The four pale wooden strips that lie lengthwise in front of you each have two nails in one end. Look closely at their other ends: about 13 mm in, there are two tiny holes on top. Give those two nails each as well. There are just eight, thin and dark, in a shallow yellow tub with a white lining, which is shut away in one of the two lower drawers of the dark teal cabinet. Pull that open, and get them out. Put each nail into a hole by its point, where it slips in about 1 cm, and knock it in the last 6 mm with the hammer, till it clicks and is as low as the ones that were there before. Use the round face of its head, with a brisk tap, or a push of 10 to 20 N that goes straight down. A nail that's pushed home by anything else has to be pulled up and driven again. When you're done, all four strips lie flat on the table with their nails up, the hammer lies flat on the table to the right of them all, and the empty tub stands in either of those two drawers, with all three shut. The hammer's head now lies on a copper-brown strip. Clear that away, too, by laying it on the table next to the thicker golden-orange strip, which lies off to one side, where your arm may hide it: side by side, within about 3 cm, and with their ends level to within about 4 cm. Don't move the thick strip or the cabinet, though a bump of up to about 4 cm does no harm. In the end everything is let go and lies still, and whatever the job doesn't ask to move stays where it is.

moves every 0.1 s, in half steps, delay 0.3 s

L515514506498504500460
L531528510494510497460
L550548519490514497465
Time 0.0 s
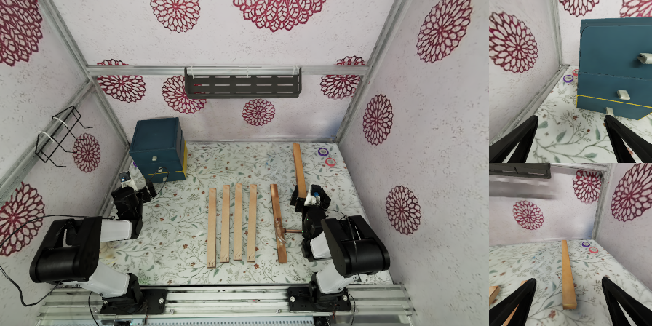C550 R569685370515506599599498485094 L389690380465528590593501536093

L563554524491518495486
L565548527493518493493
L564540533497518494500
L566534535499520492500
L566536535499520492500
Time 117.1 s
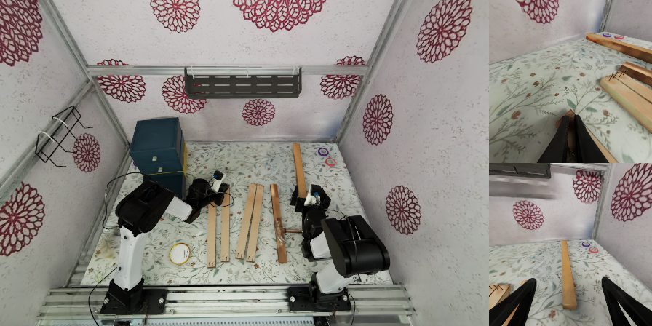C550 R569685370515506599599498485094 L484713394560538571577499436008

L488486484
L481468477
L477452473
L474434464492498501500
L473420460488496502500
L455440426460482511500
L437472393431470519500
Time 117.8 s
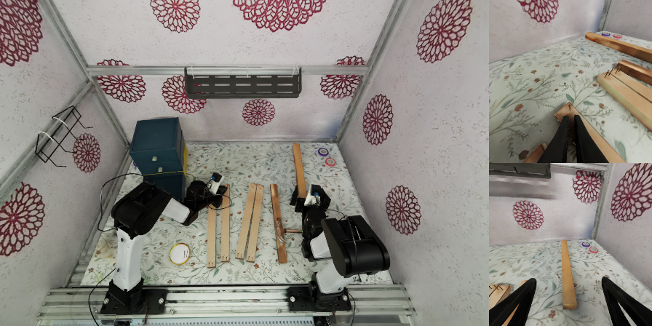C550 R569685370515506599599498485094 L482712391559539571577499436008

L418506358404458528500
L409534331384452535500
L397550317372446540500
L388548306367444543500
L380538291363442544500
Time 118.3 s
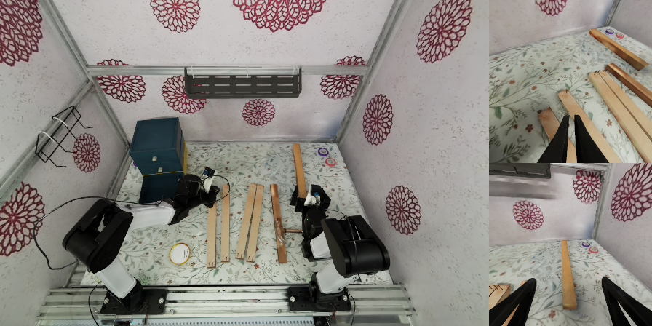C550 R569685370515506599599498485094 L475698377549558565584488447008

L378524280363442544500
L384512279369444543500
L392510282372446540500
L411518321395456533500
L433518362420466526500
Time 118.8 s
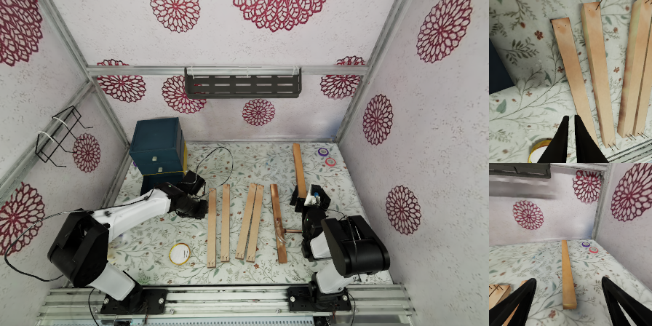C550 R569685370515506599599498485094 L459704349519596519598483486008

L460526408448478515500
L473538432464486509500
L478526451475490507500
L486508466483492504500
L489494474488492502500
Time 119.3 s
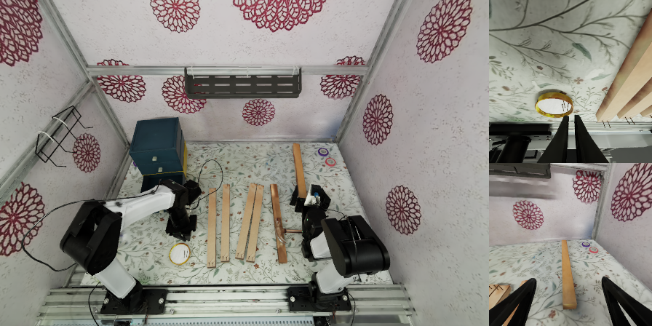C550 R569685370515506599599498485094 L448711326505597475599498511008

L489492474488492502500
L488490470488492502500
L486490470485494504500
L486490472487494504500
L489488476490496503500
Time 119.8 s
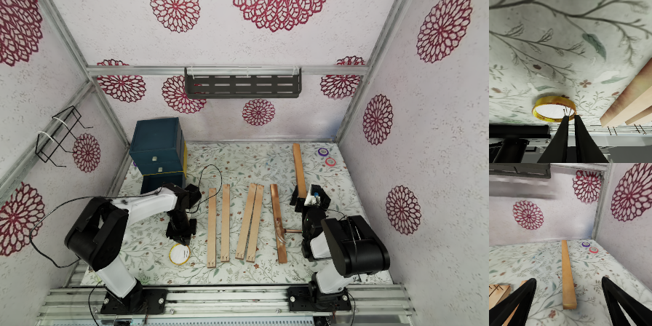C550 R569685370515506599599498485094 L447715325505596472599499513008

L492490483494498503500
L496492487
L499494496
L500496500
hold
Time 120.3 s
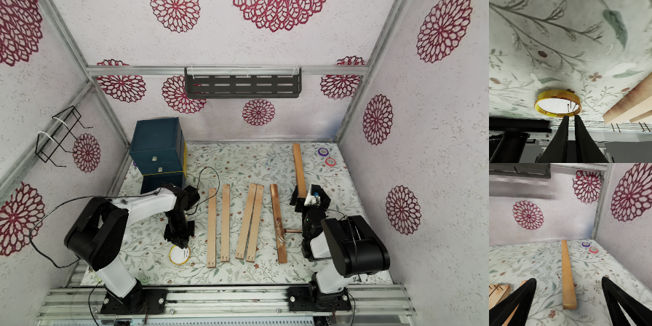C550 R569685370515506599599498485094 L446714321504594467599501516008

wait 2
L500510502
L500516502
L500522502
L501522504
L503524508
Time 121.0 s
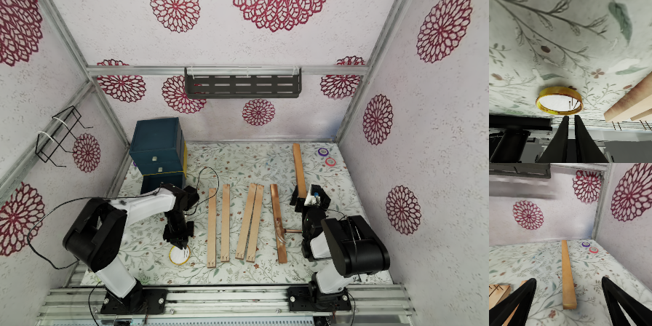C550 R569685370515506599599498485094 L445714320504594466599502516008

L503526508
L503530508
L503528506
L501524506
L501518506
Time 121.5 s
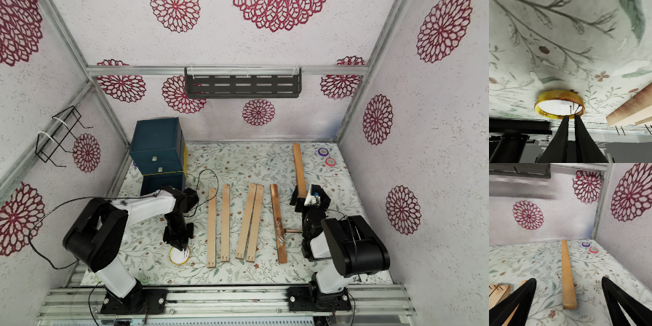C550 R569685370515506599599498485094 L445716320504594467599501516008

L501516506
L501516504
L501516504
L500512502
L500506502
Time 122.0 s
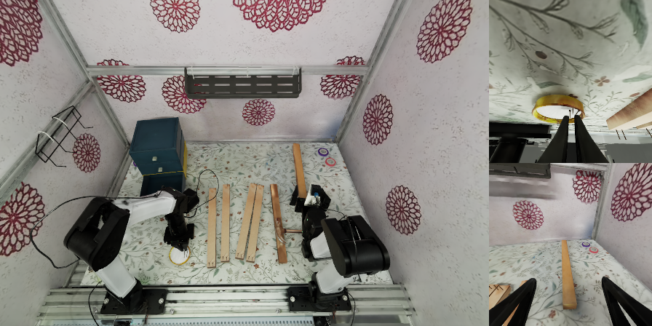C550 R569685370515506599599498485094 L445717320504594467599501516008

hold
hold
hold
hold
L498506500
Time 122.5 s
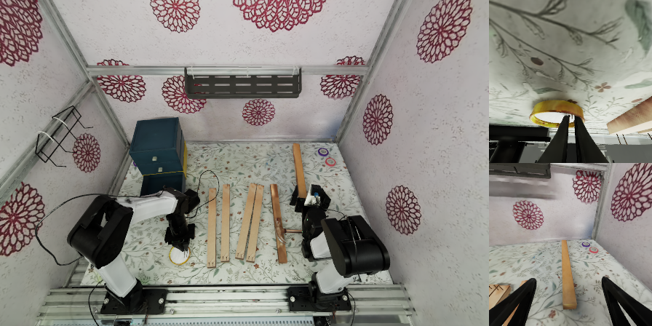C550 R569685370515506599599498485094 L445719321504594467599501516008

L498512500
L498512500
L500506500
L500506500
L498506500
L498506500
L500506500
L500504500
L500504500
L500504500500502498493
L500504500500502498493
L502506502
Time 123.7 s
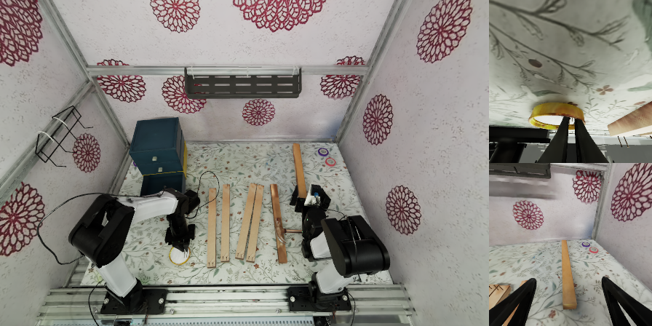C550 R569685370515506599599498485094 L445720320504594467599501516008

L500506502
L500506502
L500506502
L500506502
L500506502
L500506502
L500506502
L500480502
L500456502
L499428504502500498500
L503402506506502497500
L509396523521508493500
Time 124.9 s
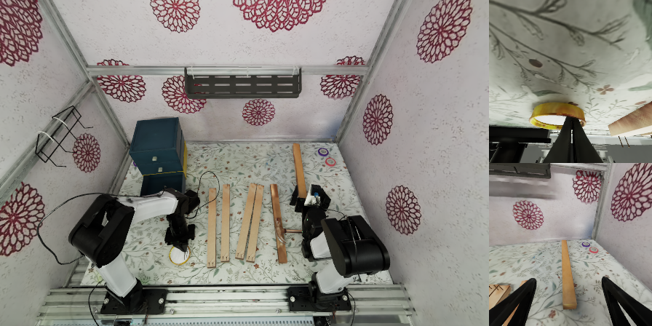C550 R569685370515506599599498485094 L445720320504594466599502515000

L510402534534512490500
L517412553552522485500
L525414572569528483500
L534414591583534479500
L540412608594534474500
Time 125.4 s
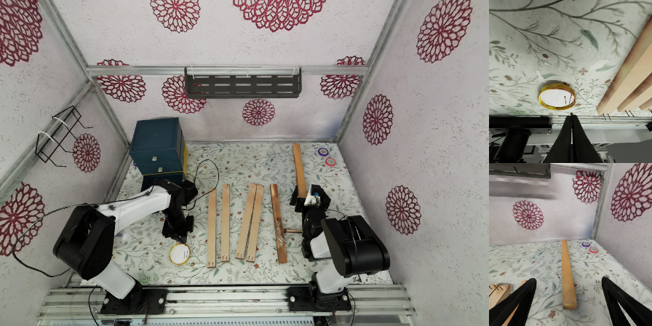C550 R569685370515506599599498485094 L447705326508598479599494512000

L543418615596536474500
L545422617598536475500
L552428626600538473500
L557426633605538471500
L562428643609538468500
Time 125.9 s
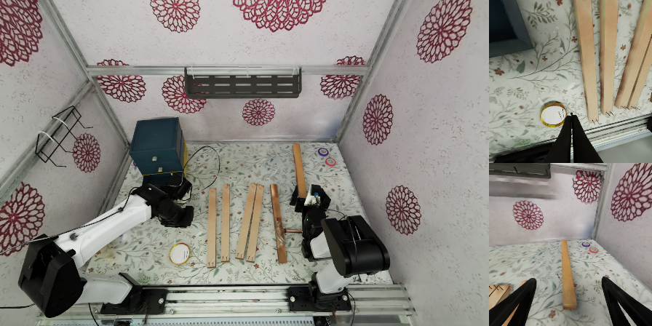C550 R569685370515506599599498485094 L452694339520596520598482489000

L565422652614536465500
L568416654618538461500
L577410653620540461500
L573410637610538464500
L569406620601534467500
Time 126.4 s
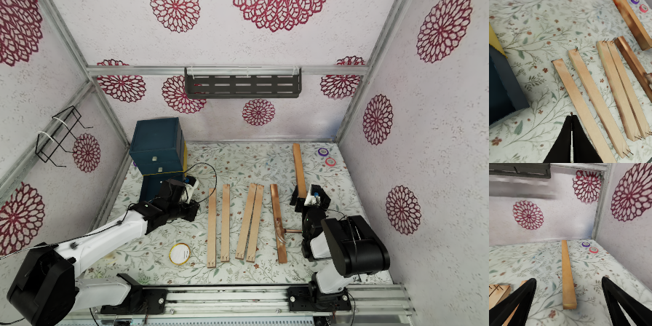C550 R569685370515506599599498485094 L459694359540573556590483459000

L558420594580526474500
L547434569561520482500
L542454552544514490500
L536476547531510494500
L534492545523508497500
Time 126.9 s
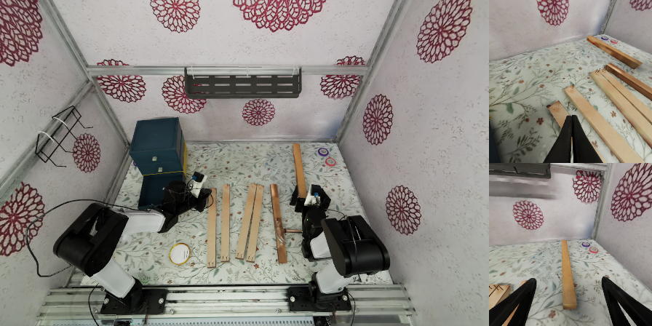C550 R569685370515506599599498485094 L468698378557543570580492440000

L533504543516506498500
L529496538516506498500
L530488534516504498500
L528478532516504498500
L528476532516504498500
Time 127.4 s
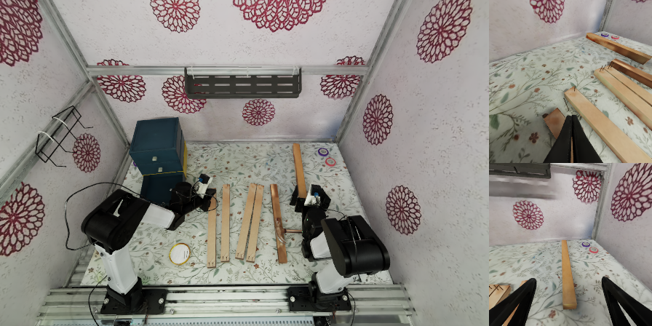C550 R569685370515506599599498485094 L472707383558542569578495437000

L522470529517502496500
L517466524517502496500
L515460522517502494500
L515458522517502494500
L515458522517502494500
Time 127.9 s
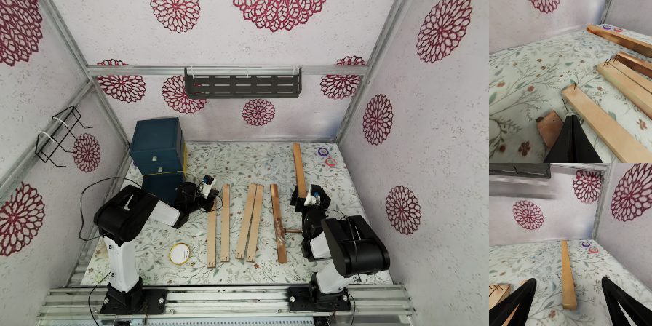C550 R569685370515506599599498485094 L474712385558545568577496436000

L515458522517502494500
L514462520515502494500
L510472513511502495500
L505484507506502497500
L504492501
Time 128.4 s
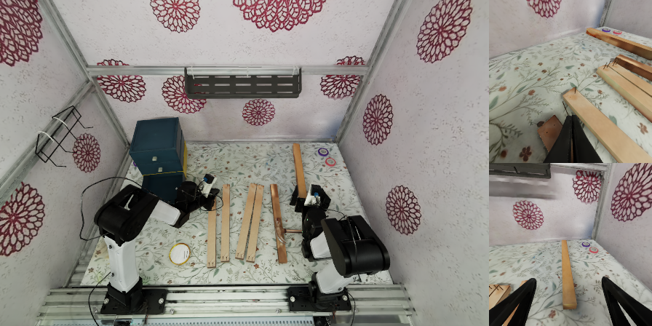C550 R569685370515506599599498485094 L475710386559542569577497436000

hold
hold
hold
hold
L500502498489494505514
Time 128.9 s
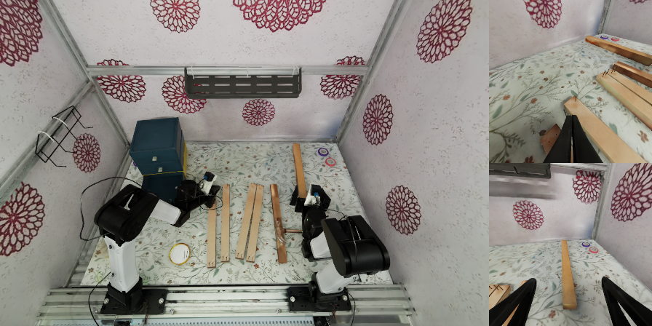C550 R569685370515506599599498485094 L476707388560538570577499436000

L500500500481488508508
L498498502464476515506
L489492505453464520500
L481492504442454525500
L472506496432446529500
L462526485421442534500
L453536476416442539500
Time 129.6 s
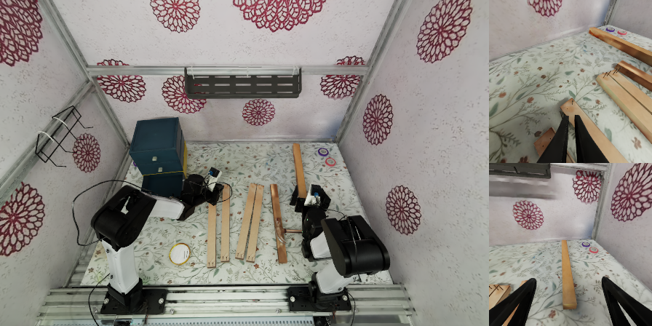C550 R569685370515506599599498485094 L479705390553550568581495441008

L446550467414442541500
L440568454411444545500
L439576444420452542500
L441566444433460537500
L446560449450470530500
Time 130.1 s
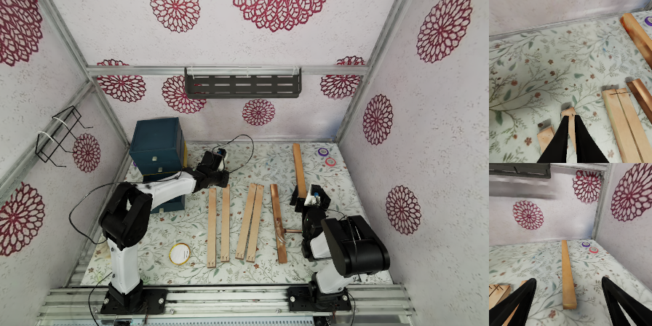C550 R569685370515506599599498485094 L481700396525580555595490471008

L455552460465478524500
L463550473475484519500
L471548488484488516500
L475536493488490513500
L475524491490490511500
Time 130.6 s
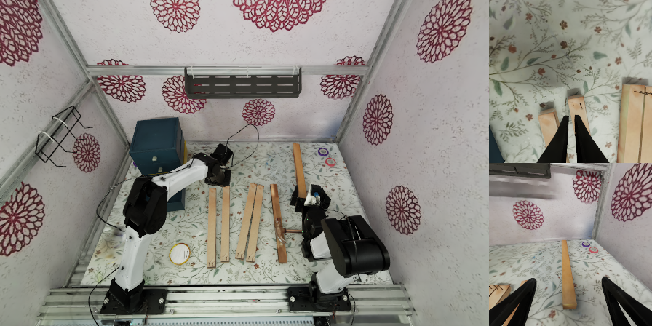C550 R569685370515506599599498485094 L477708392510593535599495486008

L473512490492492511500
L475508491495492509500
L475510491495492509500
L473512488494492511500
L477512489495494509500
